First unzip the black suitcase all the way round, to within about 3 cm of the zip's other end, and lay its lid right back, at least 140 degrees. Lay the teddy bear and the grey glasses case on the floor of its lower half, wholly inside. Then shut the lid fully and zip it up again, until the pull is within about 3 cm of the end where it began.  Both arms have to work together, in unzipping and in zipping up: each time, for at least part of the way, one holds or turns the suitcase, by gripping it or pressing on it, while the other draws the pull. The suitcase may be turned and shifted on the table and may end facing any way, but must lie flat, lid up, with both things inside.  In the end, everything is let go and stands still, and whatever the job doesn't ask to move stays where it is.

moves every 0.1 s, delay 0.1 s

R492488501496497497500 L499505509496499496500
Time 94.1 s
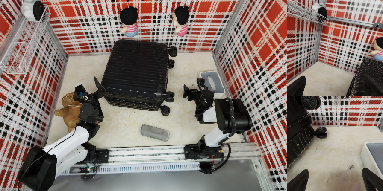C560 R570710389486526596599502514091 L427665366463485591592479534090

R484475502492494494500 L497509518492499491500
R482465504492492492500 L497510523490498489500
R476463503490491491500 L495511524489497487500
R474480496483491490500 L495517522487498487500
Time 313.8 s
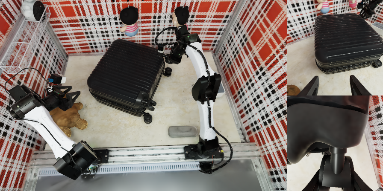C560 R538692425475590536526471592045 L422656347549543576585497447048

R436514483509448507490
R435516483509449507490
R432516483511449507490
R429516483512450506490
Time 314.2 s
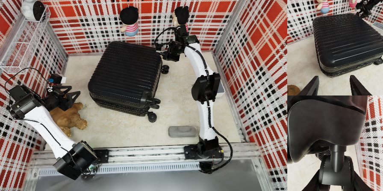C560 R534691432469584544514458590045 L422656347549543576585497447048

R432518477507454506490
R430518468503454505490
R435520470503457505490
R435518462499457505490
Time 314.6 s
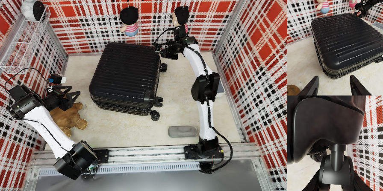C560 R532691436466580549508451587045 L422656347549543576585497447048

R440517463499459504490
R439517464501459504490
R439518463499460504490
R441517461498460504490
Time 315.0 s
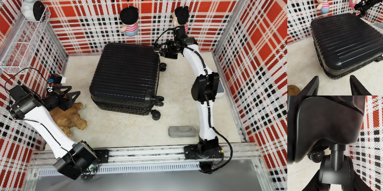C560 R530691438464578552504446584045 L422656347549543576585497447048

R444517457496462504490
R444517457496462503490
R443518457495462503490
R445517455494463503490
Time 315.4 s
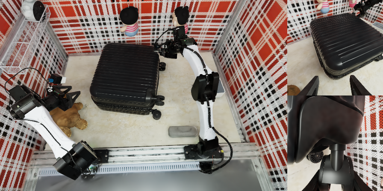C560 R530691439463576553503444583045 L422656347549543576585497447048

R444518456494463503490
R444518456494463503490
R444518456494463503490
R444518455494463503490
R445517455494463503490
R442517459497462504490
R442516459497462504490
R443516458497462503490
R443514458498462503490
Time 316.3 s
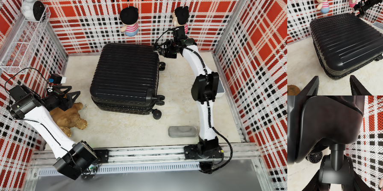C560 R529691440462575554502442581045 L422656347549543576585497447048

R444514457497462503490
R441515459498461503490
R443515457497462503490
R443515457497462503490
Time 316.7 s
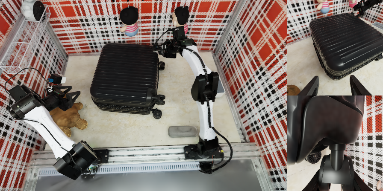C560 R528691441461574556500440580045 L422656347549543576585497447048

R444515456496463503490
R444516455495463503490
R445516455495463503490
R445515454495463503490
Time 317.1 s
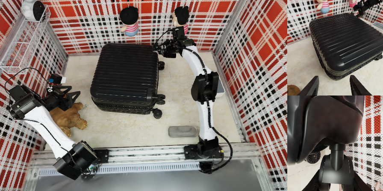C560 R528690441461573556500439579045 L422656347549543576585497447048

R446515454495463503490
R446515454494464503490
R446514455496464503490
R445513456497463503490
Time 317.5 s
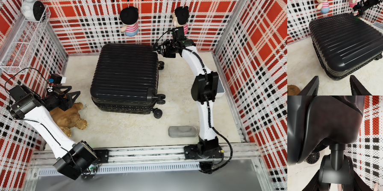C560 R527690442460572557499437578045 L422656347549543576585497447048

R443513457498462503490
R443512458499462503490
R444511456499462503490
R445511455498463503490
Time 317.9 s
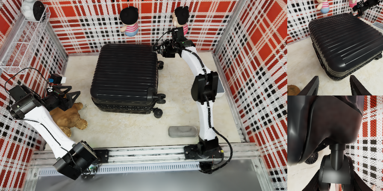C560 R526690443459569559497434575045 L422656347549543576585497447048

R449509452496464503490
R451509451494464502490
R452508450494465502490
R500500500500500500490
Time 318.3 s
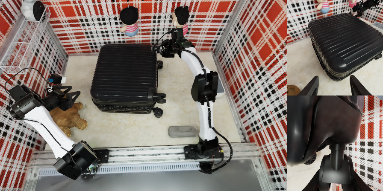C560 R525690444458567561496432573045 L422656347549543576585497447048

hold
R497501498
R497501496
R498500496
R499499495
R499499495
R500499494
R499499494
R499499494
R499499494
R500499494
R499499494
R499499494
R499499494
R499499494
R499499494
R497499496501497501490
R495498497503496501490
R492497498505495502490
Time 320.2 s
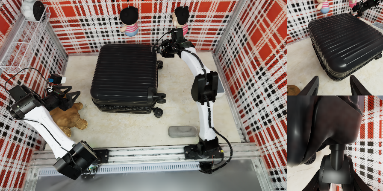C560 R525690444458567561496431572045 L422656347549543576585497447048

R491496500506494502490
R489496501506493503490
R488495501506493503490
R489495499505493503490
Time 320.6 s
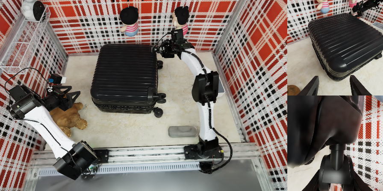C560 R525690444458565564496429570045 L422656347549543576585497447048

R490494497504493503490
R490495496503494503490
R491494495502494503490
R492494494502494503490
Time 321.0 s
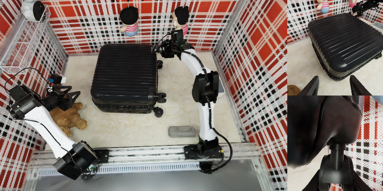C560 R525690445458563565495427568045 L422656347549543576585497447048

R492494494502494503490
R500500500500500500490
hold
hold
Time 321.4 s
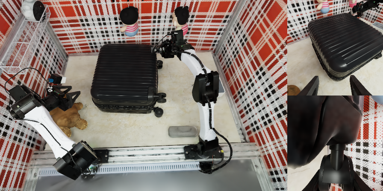C560 R525690445458563565495426568045 L422656347549543576585497447048

hold
hold
hold
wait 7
R500500500500499501528
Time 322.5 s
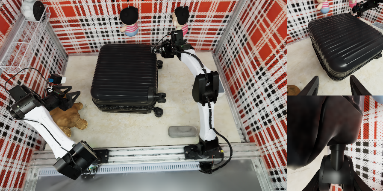C560 R525690445459563566495426568045 L422656347549543576585497447048

R500499500500499501528
R500499500500499501525
R508500503499502502500
R516500505499504503500
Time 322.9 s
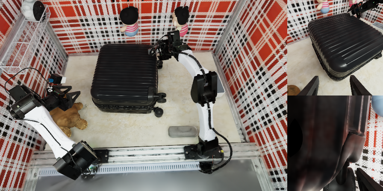C560 R519690443456563564490426566071 L422656347549543576585497447048

R516500506499505503500
R513500504499504502500
R509488495499503502500
R507477486
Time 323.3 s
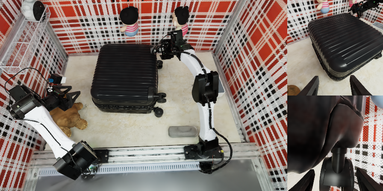C560 R524689445458563565493426567071 L422656347549543576585497447048

R505462486
R503446486
R486431478505506504494
R471431469508512507494
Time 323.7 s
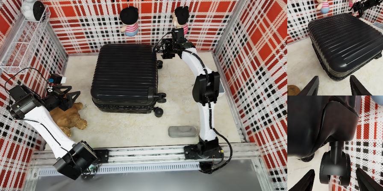C560 R526686443459565564494428569071 L422656347549543576585497447048

R463441466510514508489
R458437468514514509493
R464441476516515509500
R472451485514511509500
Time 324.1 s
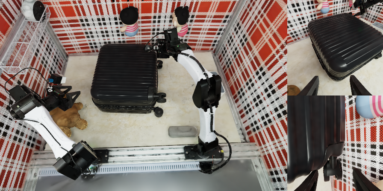C560 R516676434464562570503426567060 L422656347549543576585497447048

R470459483512509510494
R469464481512509510494
R472462478512511510500
R482457483512510509500
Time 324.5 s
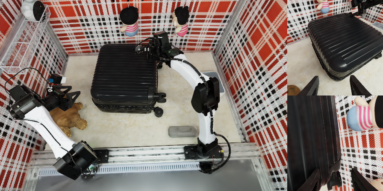C560 R504672428465554576512422561055 L422656347549543576585497447048

R481454482513509510495
R481454481514510511495
R476455477514511512500
R481458480513509511500
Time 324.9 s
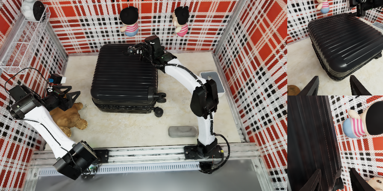C560 R495669422466547581520419555050 L422656347549543576585497447048

R481457478513508513495
R484457477513509514495
R480455474513510516500
R486456479512509514500
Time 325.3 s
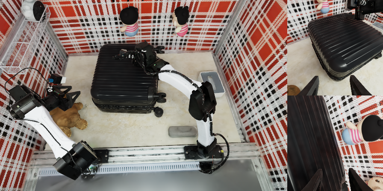C560 R485667416466540585527417549046 L422656347549543576585497447048

R484457475512508515495
R486460474511509516495
R483461470511509517500
R488461474510508515500
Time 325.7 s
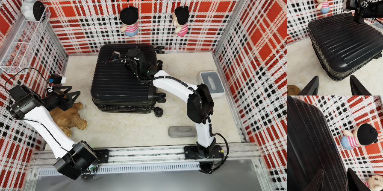C560 R476664408466532589536417543042 L422656347549543576585497447048

R488462472510508517495
R490466472509509518495
R487469467509509519500
R490469473508507517500
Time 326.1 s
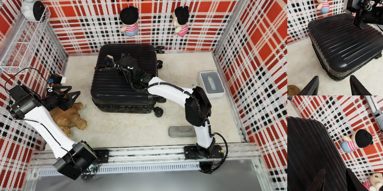C560 R468662400466523591546420538037 L422656347549543576585497447048

R490472471507507518495
R492477471506508519495
R489483466506509520500
R491485472505507516500
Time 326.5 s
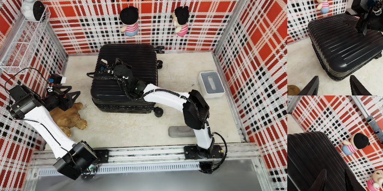C560 R462659390466515593557425533033 L422656347549543576585497447048

R491489470504507517495
R492497471503508517495
R489504467502508518500
R492505473501507514500
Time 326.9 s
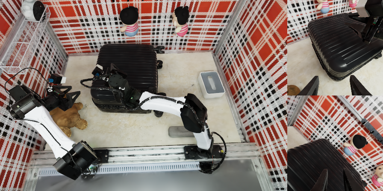C560 R456657380467507594568433529029 L422656347549543576585497447048

R493506471501506515495
R497507471500507517495
R495509466500508520500
R496508472500506516500
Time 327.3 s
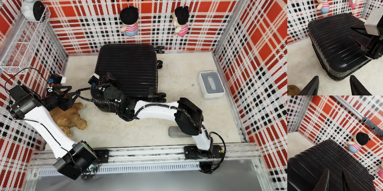C560 R452661370468504595576441528024 L422656347549543576585497447048

R498512472500506516494
R502516473499507517494
R502520470498507519500
R502516475499506515500
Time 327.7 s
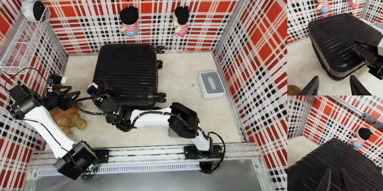C560 R449667361470501595583451527019 L422656347549543576585497447048

R504519475498505516495
R508522478498506517495
R509528476497506518500
R507522480498505514500
